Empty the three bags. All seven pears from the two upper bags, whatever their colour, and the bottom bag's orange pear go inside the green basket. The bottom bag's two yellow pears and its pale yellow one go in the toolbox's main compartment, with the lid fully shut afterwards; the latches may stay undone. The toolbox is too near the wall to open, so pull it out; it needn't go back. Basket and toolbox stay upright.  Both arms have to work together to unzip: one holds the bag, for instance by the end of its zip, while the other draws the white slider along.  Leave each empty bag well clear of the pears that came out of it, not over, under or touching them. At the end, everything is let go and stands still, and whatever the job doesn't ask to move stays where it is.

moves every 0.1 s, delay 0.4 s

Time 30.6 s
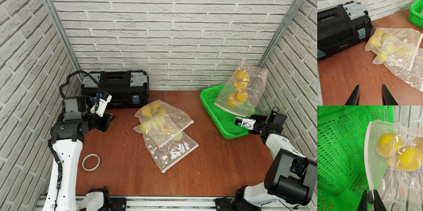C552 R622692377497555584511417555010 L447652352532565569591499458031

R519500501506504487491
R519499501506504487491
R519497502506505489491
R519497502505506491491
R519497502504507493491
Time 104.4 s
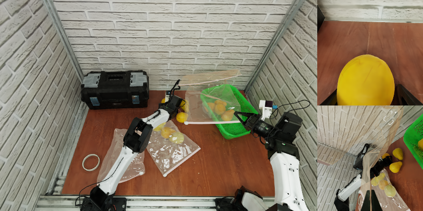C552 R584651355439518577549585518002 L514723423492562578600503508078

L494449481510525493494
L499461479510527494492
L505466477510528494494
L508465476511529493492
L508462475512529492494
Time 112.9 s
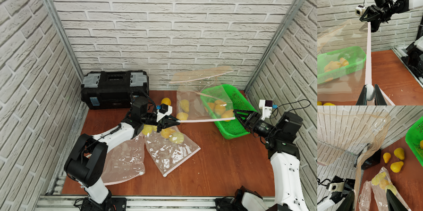C552 R583650354438517577549585520049 L522664350599510493493508401010

R482519536497499484508 L463509504497483510491
R484518537498500482508 L464509506496482510491
R485518537499500481500 L465508507496482510491
R485519537499500481507 L465507507496482510491
R486520537498500481507 L465506507496482510491
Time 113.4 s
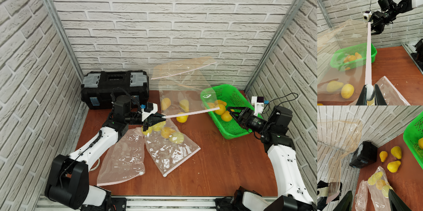C552 R579655362438526574554583516058 L505656351598514512510516402010

R485520537498500481500 L465504508497482510491
R485520537498500481507 L465500508498482510491
R484521536497500481507 L464496508499482510491
R485521535497499482500 L464495508500482510491
R485521535497499482508 L464495507500482510491
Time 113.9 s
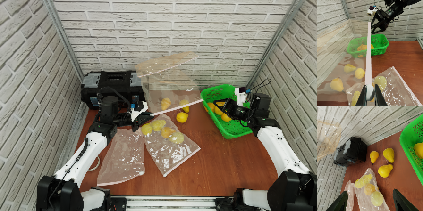C552 R571662377443542571569571514070 L492654353592523533529517406010

R484522534496499481508 L463496507499481510491
R483523534496498481500 L463496507499481510491
R483526532496498481507 L462495507499481510491
R484530530495498481507 L461494507499481510491
R485531526495498482500 L463495507499482510491
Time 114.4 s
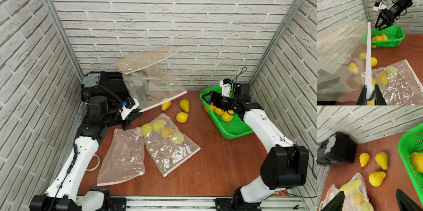C552 R563669392451556567582555513082 L479651356580530552547521414010

R484535522494498481500 L462495506499482510491
R485538516494498481500 L462495506499482510491
R486538513494498482500 L463495505499482510491
R492530507496498486500 L473497503499487508491
R495526505496499488500 L483500501499492506491
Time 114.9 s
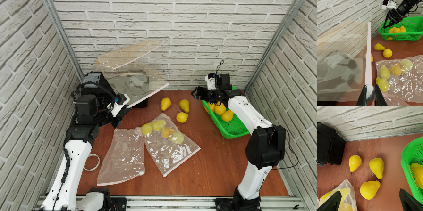C552 R555677406462568563591538514090 L466647358564536568563527427010

R496523503497499490500 L490502500498495504491
R493521505498499490500 L493502500499497503491
R491522503498498491500 L493501500499497503491
R492521502497498492500 L494500500500498502491
R494518502498498494500 L495500500
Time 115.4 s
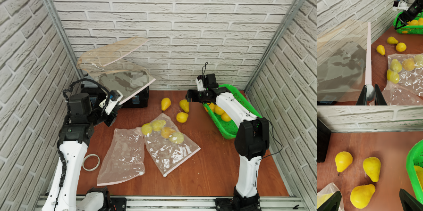C552 R551688411473577558596523514090 L457645360550540577571531437010

R496515502498499494500 L497500500
R495515501498499495500
R494515502498499495500
R493515501498498495500
R495513500498498496500
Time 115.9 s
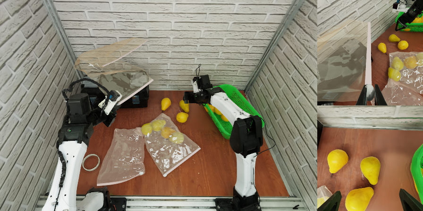C552 R548694412479580557598515515090 L456645360547542577572532439010

R496511499498499497500
R497508499499499497500
R497508499
R497508499
R496508499
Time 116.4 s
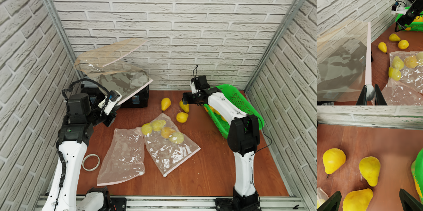C552 R547696413482581556598512515090 L456645360547542578572532439010

R497507499
R498506500
R500503500
hold
hold
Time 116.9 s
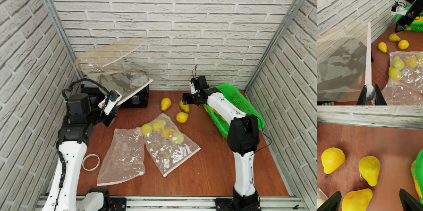C552 R547697413483581556598510516090 L456645360547542578572532439010

hold
R498513505
R497527509
R496536512
R495545513
R495547514
R495538512
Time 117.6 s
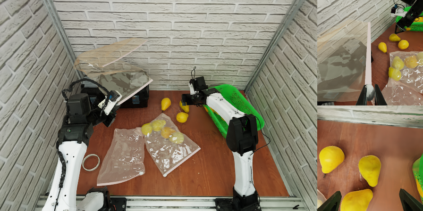C552 R546699413483582555598509516090 L456645360547542578572532439010

R495531513
R494524515
R494521519
R493519521503500502500
R495511515502500502460
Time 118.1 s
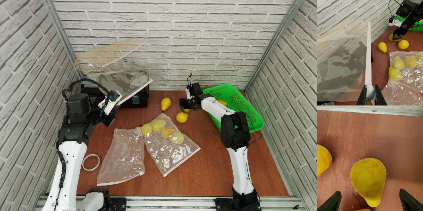C552 R545716418484583554598509516090 L456645360547542578572532439010

R497503509502500501460
R498498505501500501465
R498498503501499502484
R498499502501500502487
R498501500500499501487
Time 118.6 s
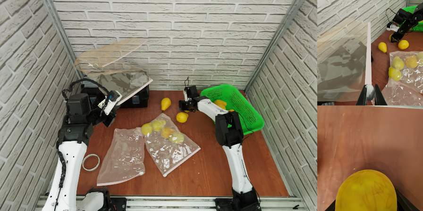C552 R544725423484583554598508516062 L456645360547542578572532439010

R499501501500500501487
R499482500
R499464500
R499446500502500501490
R499436499503500502490
R501431495503500502490
